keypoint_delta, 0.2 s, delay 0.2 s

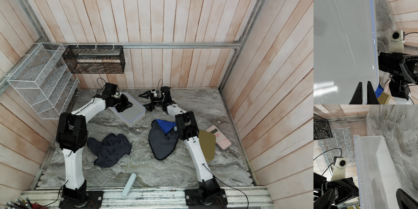R -107 819 688, -99 11 8, 10 99 -13, 92. L -171 788 634, 59 70 41, 58 -72 38, 9. Camera 890, 0 78 63, 100 0 0

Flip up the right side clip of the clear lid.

R487480496501485474495496497 L498512502492510494497502496
